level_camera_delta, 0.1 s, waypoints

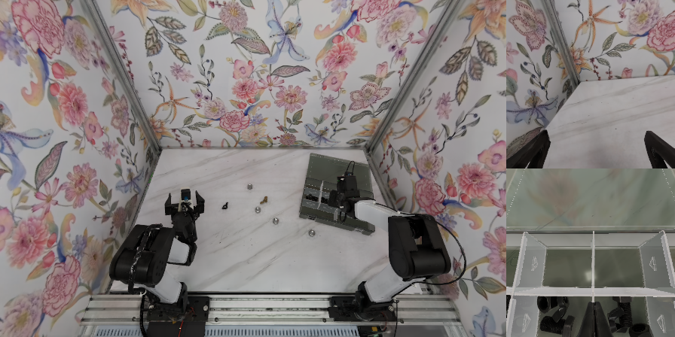R 364 827 524, 18 77 61, 96 1 -29, 2. L -272 747 488, -29 5 96, 94 23 27, 95. Camera 890, 0 77 64, 100 0 0

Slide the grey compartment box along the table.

R499498492502500498498 L500500500500500500500
